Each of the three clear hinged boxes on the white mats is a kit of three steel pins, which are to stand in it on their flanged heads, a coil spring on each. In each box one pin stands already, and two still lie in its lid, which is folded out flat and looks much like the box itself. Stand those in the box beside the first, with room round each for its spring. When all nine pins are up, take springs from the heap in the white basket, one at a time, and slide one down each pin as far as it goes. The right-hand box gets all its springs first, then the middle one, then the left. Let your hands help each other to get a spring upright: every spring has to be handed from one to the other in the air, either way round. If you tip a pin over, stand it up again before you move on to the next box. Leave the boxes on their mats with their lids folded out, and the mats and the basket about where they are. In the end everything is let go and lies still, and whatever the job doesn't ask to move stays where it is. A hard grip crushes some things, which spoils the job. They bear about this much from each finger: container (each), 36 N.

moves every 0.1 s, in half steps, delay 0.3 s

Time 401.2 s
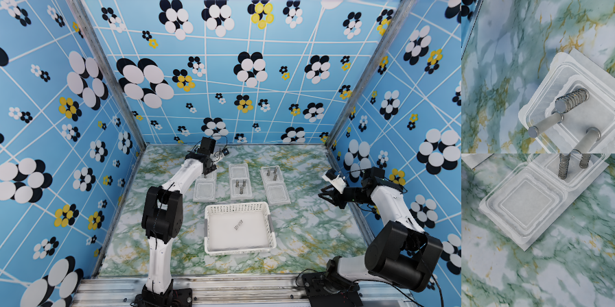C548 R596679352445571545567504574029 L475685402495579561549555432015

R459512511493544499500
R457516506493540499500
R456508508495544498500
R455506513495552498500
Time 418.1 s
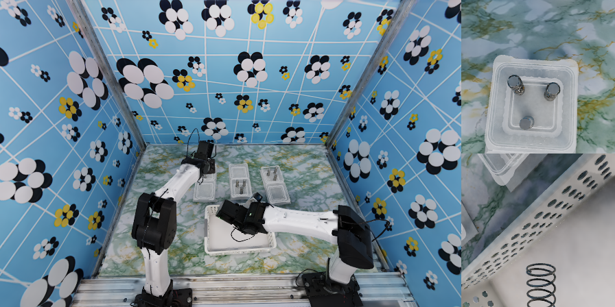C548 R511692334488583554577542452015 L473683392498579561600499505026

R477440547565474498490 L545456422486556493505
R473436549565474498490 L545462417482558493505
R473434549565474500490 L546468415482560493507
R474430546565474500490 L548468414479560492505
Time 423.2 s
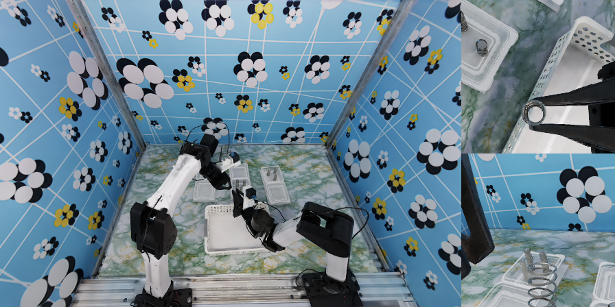C548 R508678357454500589587520545015 L502666356552585503550472418035

L515532520498498505500
L517528519
L514526518
L515524520
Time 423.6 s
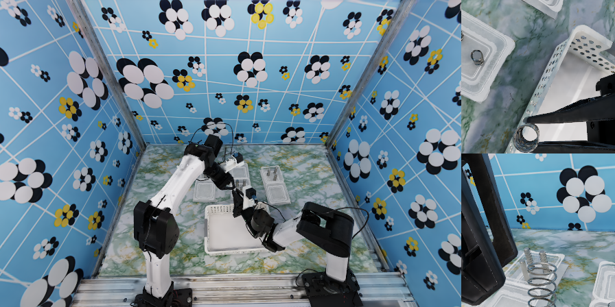C548 R508678357454500589587519545015 L505667357552585503550473418035

L516522521
L515522520
L512522517
L508520514
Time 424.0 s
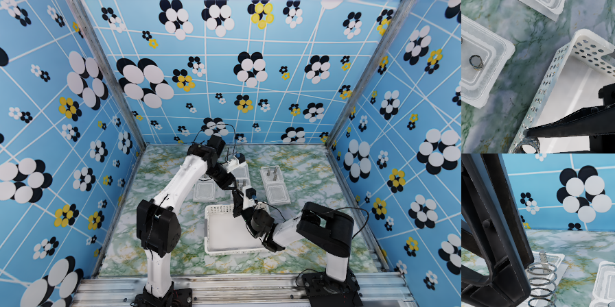C548 R508678357454500589587519545015 L507668358552586503550473418035

L506520513
L504518514
L504520514
L505520511
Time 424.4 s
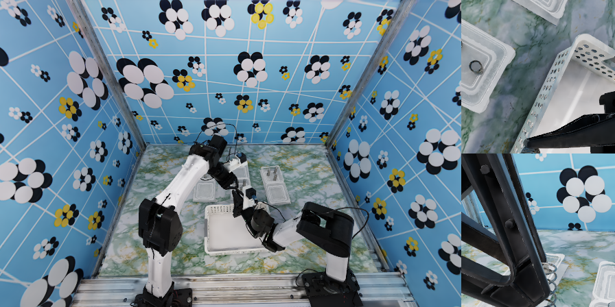C548 R508678357454500589587519545015 L508669359552586503550473418035

L504518509
L502512504
hold
hold
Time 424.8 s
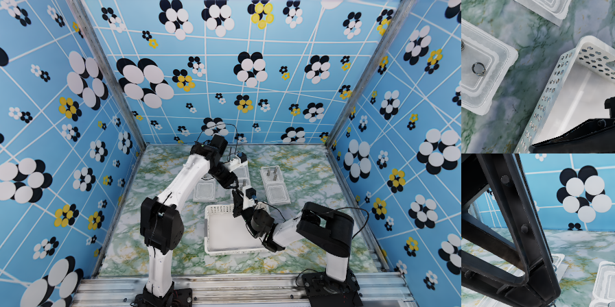C548 R508678357454500589587519545015 L508670360551586503551473418035

hold
hold
L500498500500500500466
L500498500500500500466
L501498502500500500486
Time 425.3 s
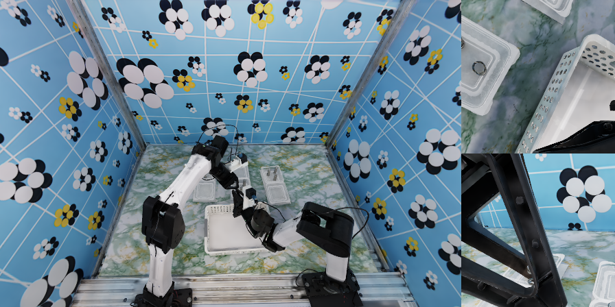C548 R508678357454500589587519545015 L508672360550587502551473419035

L499498503500500500486
L499498503500500500486
hold
hold
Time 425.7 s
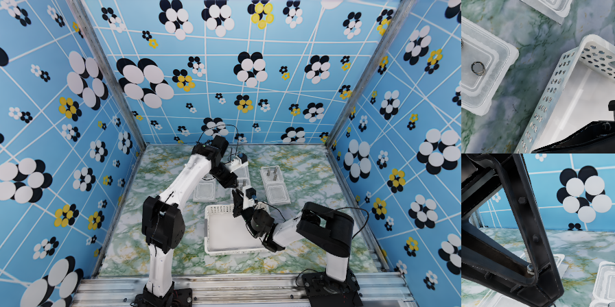C548 R508678357454500589587520545015 L508671360550587502551472419015

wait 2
R500502500499500498514
R500500500
R499500498500500500518
R499498498501500502507
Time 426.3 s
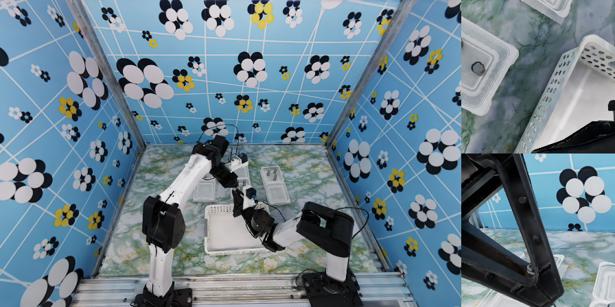C548 R508678357454500589587520545016 L509671360550587502551472419015

R503496492 L499504498
R505496487 L499504498
R511496476 L493506503503500503490
R515492465 L487510510507498506490
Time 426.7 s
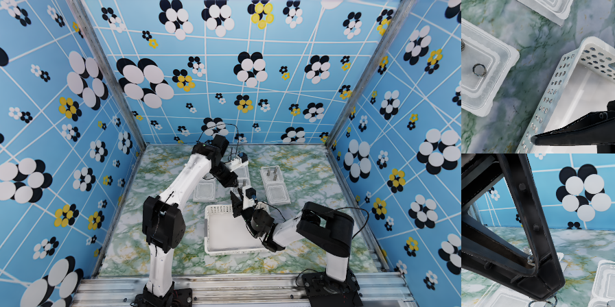C548 R508679357454501589587519545034 L509671360550586503551473418015

R517484460502500506500 L473516527515498515490
R520472461504500509500 L459522537524498525490
R522462464507502512500 L448524551532496530490
R522462466507502512500 L438528559537496534490
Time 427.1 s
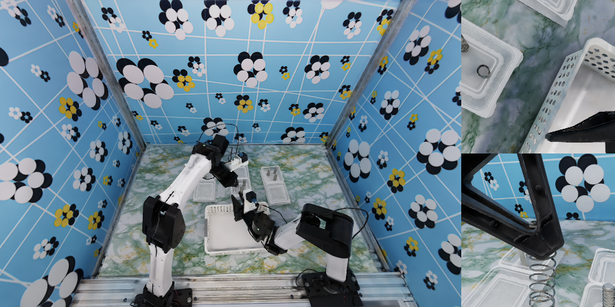C548 R510683353454505589588517545034 L508671361549587505552475418015

R520466472506504513500 L432524564542496536490
R516466476505504511500 L430512570546496537490
R513466484505504511500 L431504571548496536490
R512468486505502511500 L431496573551496537490
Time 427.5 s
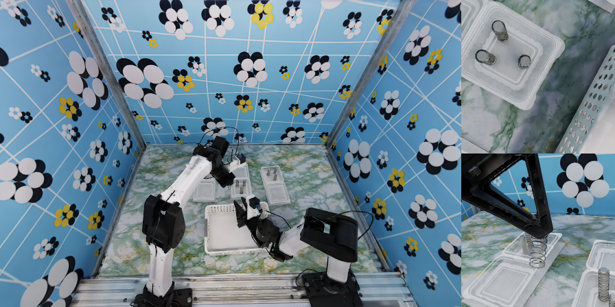C548 R513683347453505588587516546034 L502678369535592517555495417015

R510472489505502511500 L432492575553496536490
R510472489505502511500 L432492575553496536490
R507470491505502511500 L447482558542498526490
R505470491505502511500 L450478556540498522490
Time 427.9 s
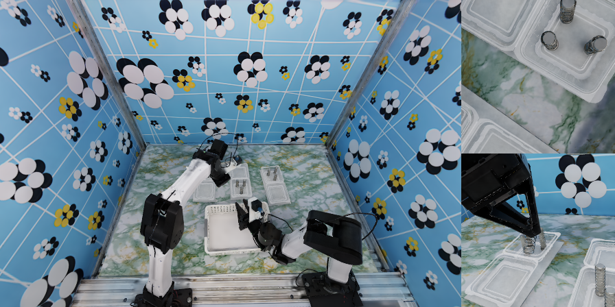C548 R514682345454504588588517545034 L495682376520593532555517418015

R506470493505500511500 L455474552537498519490
R506472493504500509500 L455478548535496520490
R504472494504500509500 L465476535528496514490
R502472495504500509500 L467478530524498509490
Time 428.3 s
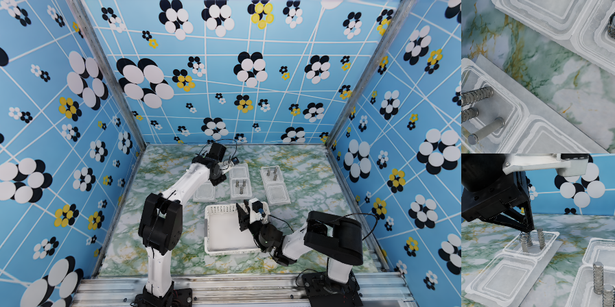C548 R514682344454504589588517545034 L488685384506587548550539423015

R502474495504500509500 L469478524518498507490
R502474495504500509500 L468478522518498507490
R502478495503500507500 L472478521516498506490
R503484497502502506500 L474482516516498506490
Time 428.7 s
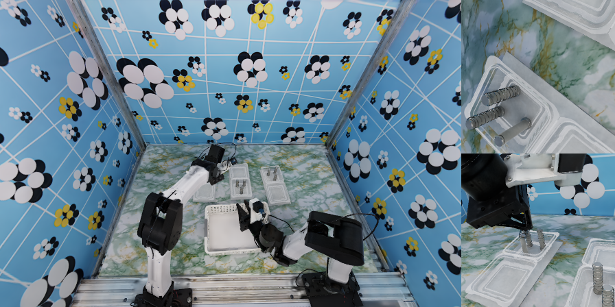C548 R515682344454504589588517545034 L485687387501584555547548426015

R504494498 L477482512512498503490
L476484510510498502490
L474484511510498502490
L478484510509498500490
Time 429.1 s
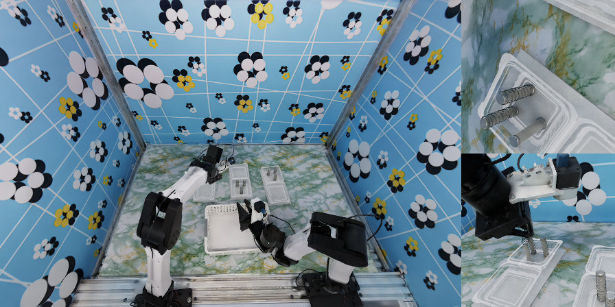C548 R515679343454501589587520545034 L483687389500581558546552428015

L483484505507498501490
L488484503507498501490
L490484502507498501490
L490484502507498501490
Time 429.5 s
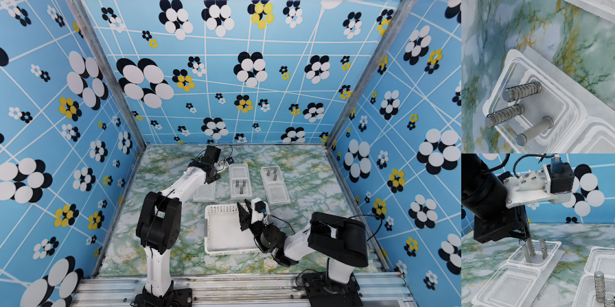C548 R515678343454500589587520545034 L481687390499581559546553429015

L489484500
L489482500
L493480503
L495484504
